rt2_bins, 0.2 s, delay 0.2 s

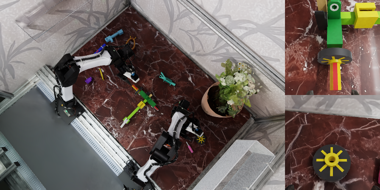R 407 -358 42, 10 -86 -50, -99 -12 0, 84. L 360 117 86, -2 -69 -73, -100 -3 6, 40. Camera 179 -152 1166, 15 15 -98, 71 -70 0

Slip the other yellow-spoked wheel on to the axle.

0 128 128 128 128 128 128 27 128 128 128 127 127 127 143
